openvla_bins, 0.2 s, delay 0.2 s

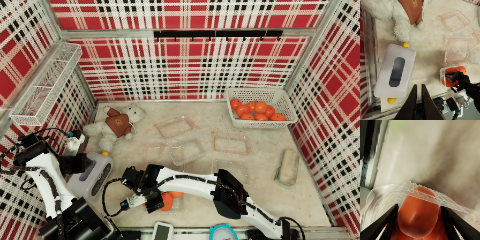R -124 330 823, -12 59 80, -45 -75 48, 82. L -348 165 745, 27 19 94, 96 -12 -25, 10. Camera 890, 0 -64 -77

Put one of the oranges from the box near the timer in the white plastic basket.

127 128 128 128 127 127 113 128 128 128 128 128 128 27
